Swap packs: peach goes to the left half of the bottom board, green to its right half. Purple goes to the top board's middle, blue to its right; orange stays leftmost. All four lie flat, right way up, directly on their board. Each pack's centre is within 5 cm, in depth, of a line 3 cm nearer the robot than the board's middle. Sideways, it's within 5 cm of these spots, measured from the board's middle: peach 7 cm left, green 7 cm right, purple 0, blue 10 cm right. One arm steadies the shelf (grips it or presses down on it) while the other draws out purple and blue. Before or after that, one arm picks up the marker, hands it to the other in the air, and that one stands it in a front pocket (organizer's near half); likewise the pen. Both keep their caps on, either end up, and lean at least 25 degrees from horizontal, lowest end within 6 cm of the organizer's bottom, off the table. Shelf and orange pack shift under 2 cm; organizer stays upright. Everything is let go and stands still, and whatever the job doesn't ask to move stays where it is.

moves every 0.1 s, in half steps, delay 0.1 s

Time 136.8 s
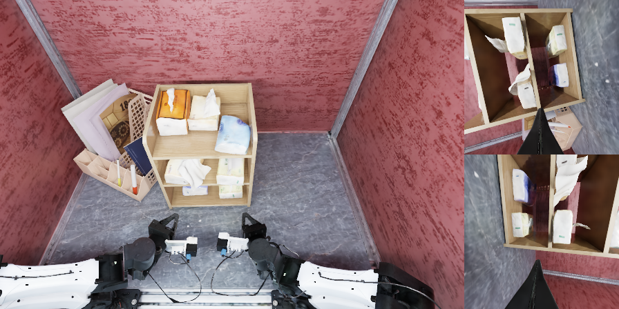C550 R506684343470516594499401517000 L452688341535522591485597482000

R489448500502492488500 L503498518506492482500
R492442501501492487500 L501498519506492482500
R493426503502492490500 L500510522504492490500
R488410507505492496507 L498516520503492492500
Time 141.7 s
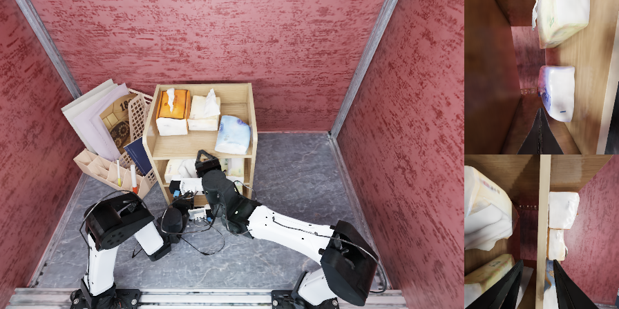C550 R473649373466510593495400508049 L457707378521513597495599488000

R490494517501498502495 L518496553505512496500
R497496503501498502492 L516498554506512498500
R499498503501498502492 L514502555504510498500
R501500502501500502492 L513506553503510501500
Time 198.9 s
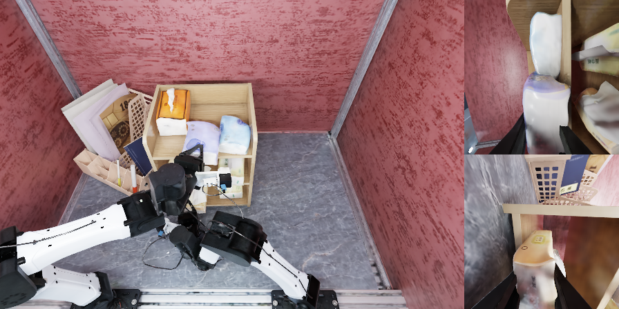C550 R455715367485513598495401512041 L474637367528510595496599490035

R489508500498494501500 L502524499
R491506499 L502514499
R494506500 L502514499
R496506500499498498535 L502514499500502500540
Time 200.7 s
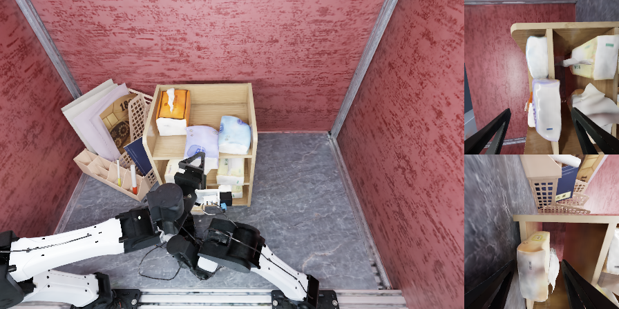C550 R452714360481511598498401511075 L476641356533509594495600492090

R516512459496502495500 L491506467499494498500
R513512469495502493500 L493500477498494496500
R513512479495502493500 L489496489498494496500
R521514487493502494494 L486496497498494496494
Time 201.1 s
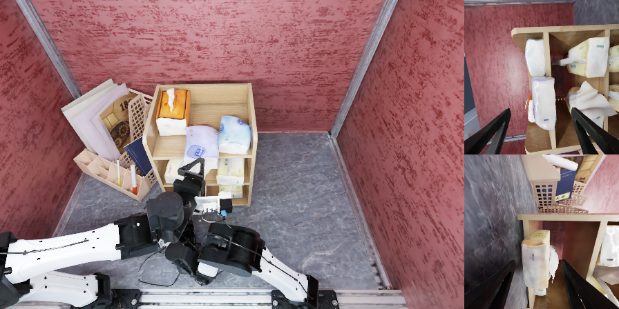C550 R452714356481511598498401511075 L475642352531509595494600492090

R527516487492502492494 L484494498498496494494
R532514489491502493488 L480492498498496494488
R527510491493502494488 L484494498498498494488
R524506495493502494488 L490500498498498496488
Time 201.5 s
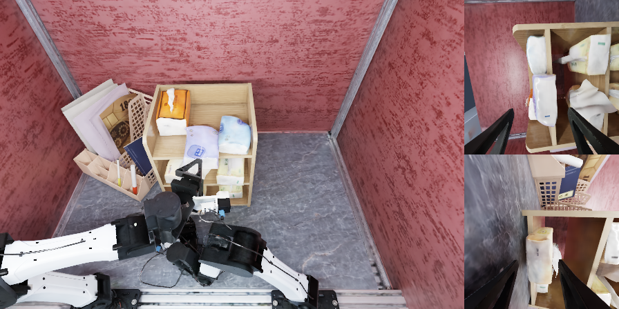C550 R454716355481514597497401513062 L474641352531509595495600492077

R523500497494500496488 L494504500499498498488
R525498498492500497488 L496504500499498498488
R521492498495500498488 L496502500498498496488
R514490497496500500488 L496498502498498496488
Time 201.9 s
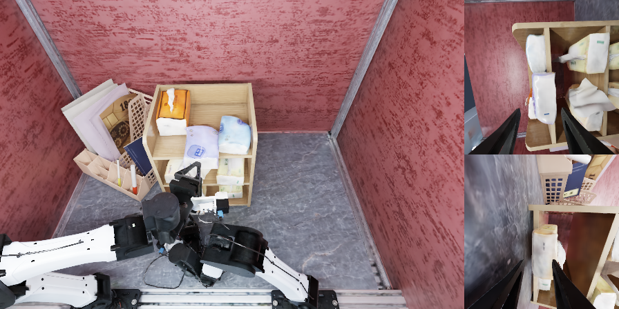C550 R457718354481517597495401516044 L473641352531509595494600492059

R509490501498502501488 L496498502498498496488
R509488501498502501488 L496498500498498496488
R509488501498502501488 L496498502499498498488
R509488501498502501488 L498498501499498498488
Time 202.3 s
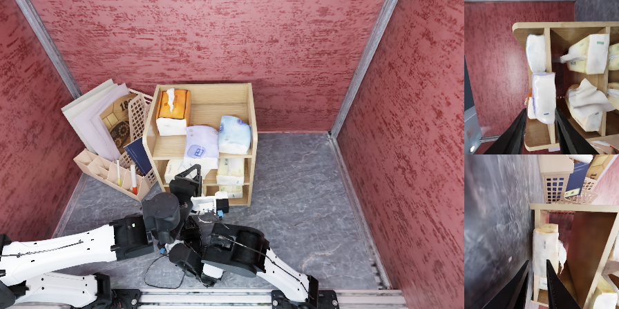C550 R457719353481518597494402517026 L473641352531509595496600492040

R506488500499500503488 L498498501500498500488
R503488501502500504489 L498498501500498500488
R499486503502500506492 L500496500500500500488
R495486504502500506494 L500496500500500500488
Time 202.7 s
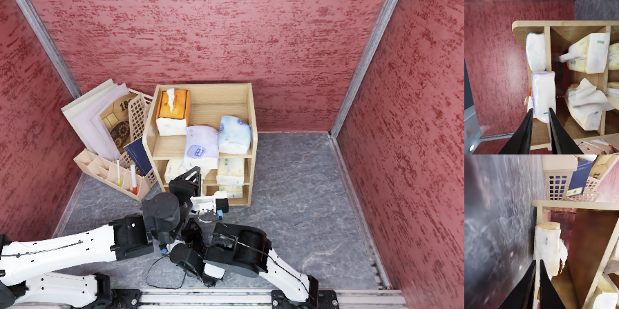C550 R459719353482520596492402518007 L473641352530510595496600491022

R494486502502500506495 L500496500502500499489
R494488502 L502494499502500499492
R496490500 L502494499502500499494
R496492500 L502494499502500499495
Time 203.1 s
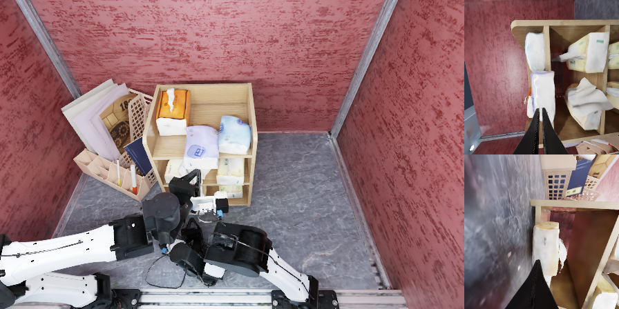C550 R459718353482519596493402518000 L473641352530510595495600491003

R496492500502500504504 L502494499
R496494500 L502494499
R498496501 L502496499
L502496499500502500504
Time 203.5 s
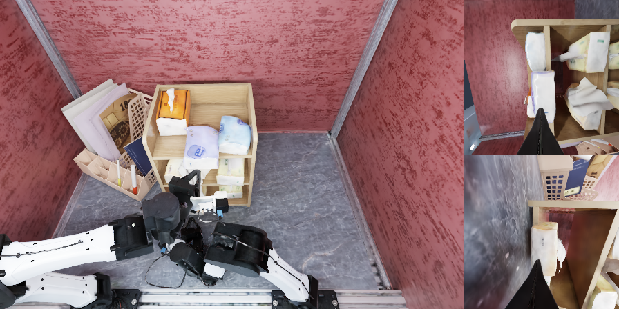C550 R458717354481518597494402518000 L473641352530510595496600491000

hold
hold
hold
R499500518 L504498520
R497500536 L505500539
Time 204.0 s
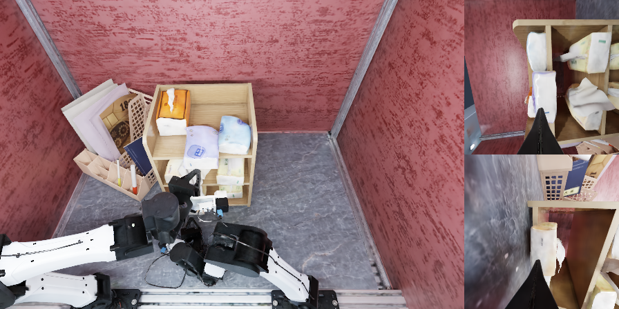C550 R458717354481518597495402518000 L473641352530509595496600492000

R498500553 L507502558
R496502558 L513510564
R494510554 L520514563
R494518552498496496500 L521512563
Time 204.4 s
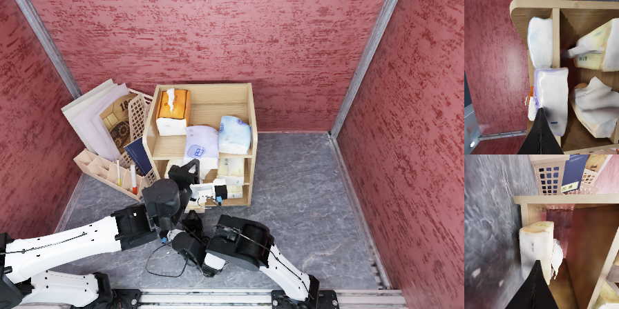C550 R459714362483517597497401517000 L472639361527509596497600492000

R494526552498496494500 L521510561
R494532554497496493500 L520510559
R495534552496496491500 L518510538
R496534549496496491500 L515512522
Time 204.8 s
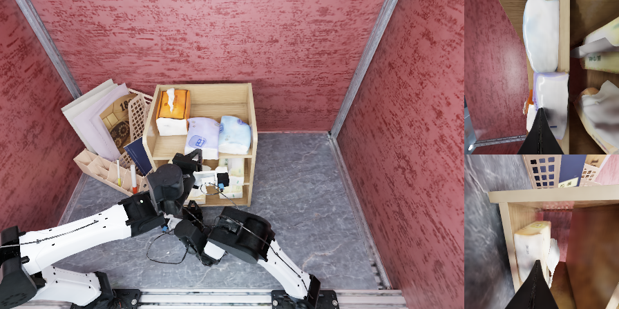C550 R458713372483516597498401516000 L473639371528509596497600491000

R495536530494496492500 L514512507
R496538512494496492500 L511512506
R496540502494496492500 L509512507
R499542498494496492500 L508512508
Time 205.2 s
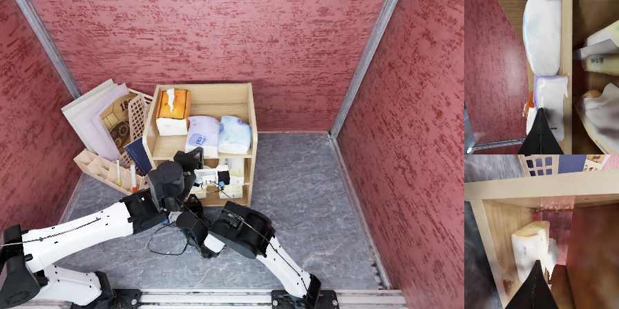C550 R458712376482515597499401516000 L474639371529509595497600492000

R503530471494496492521 L501506487500500500521
R509518444494498492521 L494496464500500500521
R513514447494500492514 L493494462500500500513
R513490436498502496532 L485492448498498501533
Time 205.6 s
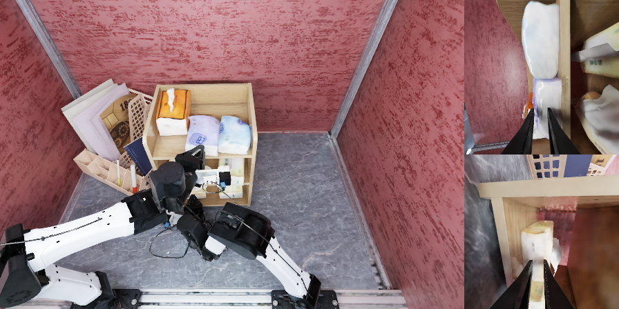C550 R458715373481518596495402518020 L475639370531509595497600492020

R515466442501504502532 L478496446497496503533
R522464443502506504516 L477504445495496504517
R522470448499506503500 L478510451495496504500
R521482461498508501500 L478518463496494506500
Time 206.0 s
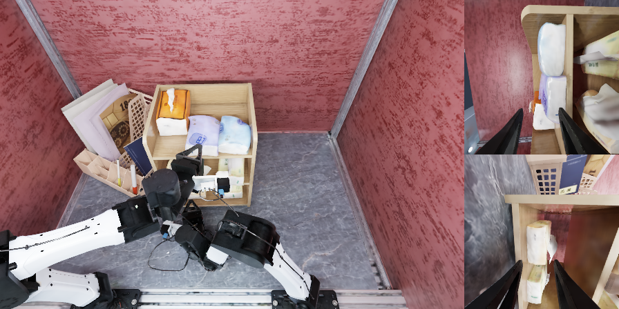C550 R459711363479518596494402517052 L474635362532507594498600494053

R522490469499508498518 L480520472496494506517
R522494474499508498518 L481520475495494504517
R522496474499506498510 L483516475495496504509
R518494475 L484514476495496504500
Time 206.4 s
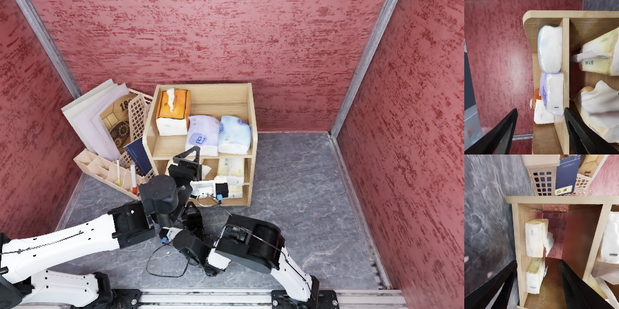C550 R460709359480518596494402517069 L473634358531507595497600493070

R516492476 L484514476494496502500
R515492479 L485516478
R517492478 L485514478
R517496482 L483512481
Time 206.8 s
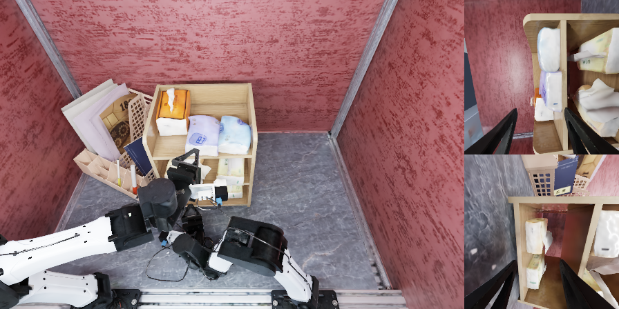C550 R460708356480518596495402517069 L473634356531508595496600493070

R516498487 L485512485
R514500492 L487514488
R515500494 L487516490
R512500493 L490516491
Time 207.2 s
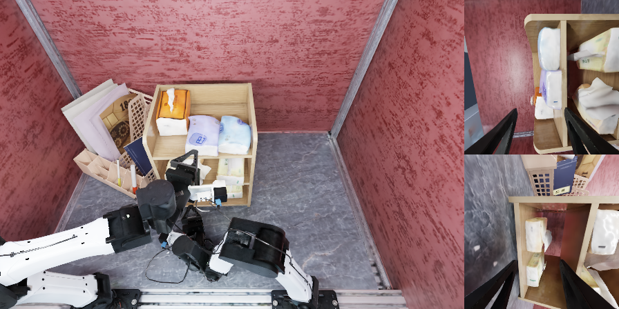C550 R460707355480518596495402517069 L472634355530508595497600493070

R512500493 L490516491
R510500494 L491514493
R507500497 L494510496
R504500500 L497506497
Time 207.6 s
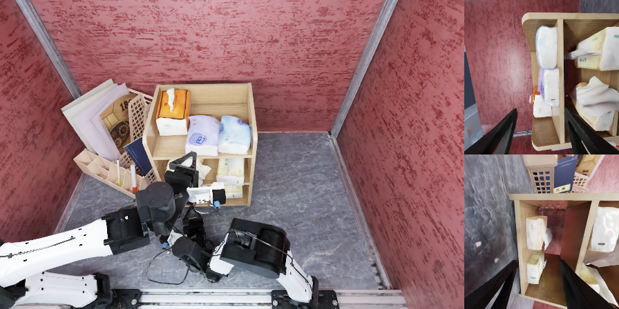C550 R462707354481518597495402517069 L471635354530509595497600492070

hold
hold
hold
hold
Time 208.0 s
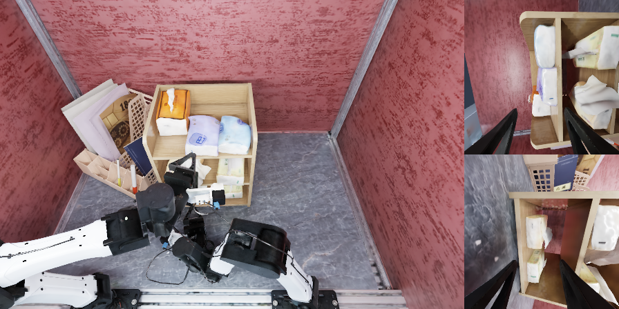C550 R462707354482518597495402517069 L471636354529510595496600491070

hold
hold
hold
hold
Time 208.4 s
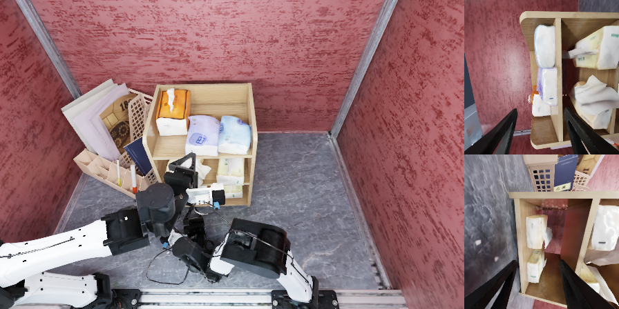C550 R462707354482518597495402517069 L471636354529510595496600491070

hold
hold
hold
hold
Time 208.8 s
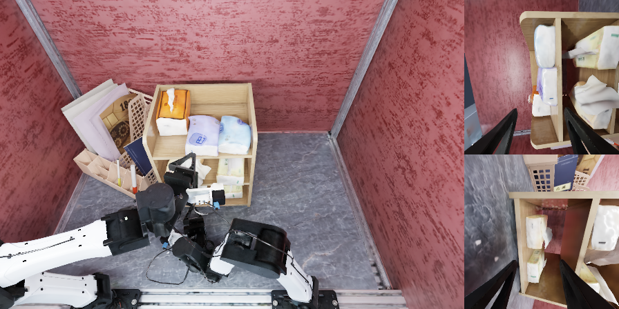C550 R462707354482518597495402517069 L471636354529510595496600491070

hold
hold
hold
hold
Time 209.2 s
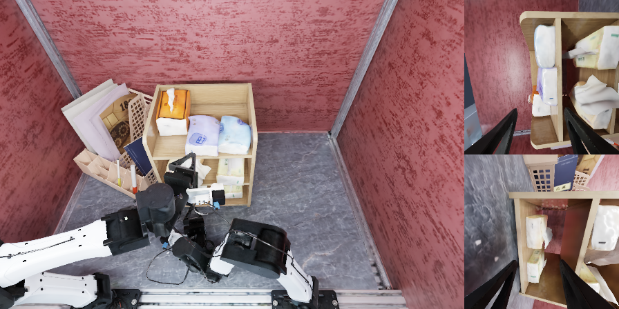C550 R462707354482518597495402517069 L471636354529510595496600491070

done
